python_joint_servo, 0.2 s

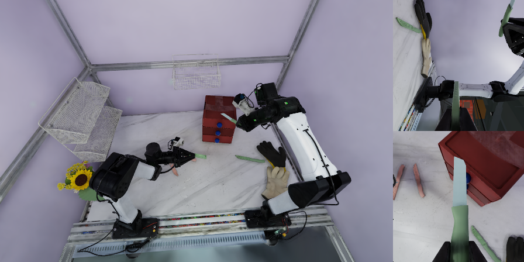R joints 11 85 102 -73 -15 -19, 331 -196 315, 46 35 -81, 56 -83 -4, 17. L joints -21 102 31 70 69 -91, 262 28 178, -1 -100 1, 2 1 100, 6. Camera -126 19 847, 63 -3 -78, -7 -100 -2
right.servo_j([0.184, 1.488, 1.776, -1.281, -0.262, -0.323])
right.gripper.move(0.017)
left.servo_j([-0.374, 1.776, 0.545, 1.228, 1.198, -1.586])
left.gripper.move(0.006)

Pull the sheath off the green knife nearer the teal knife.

right.servo_j([0.221, 1.587, 1.841, -1.199, -0.104, -0.140])
right.gripper.move(0.000)
left.servo_j([-0.373, 1.775, 0.545, 1.229, 1.199, -1.586])
left.gripper.move(0.000)
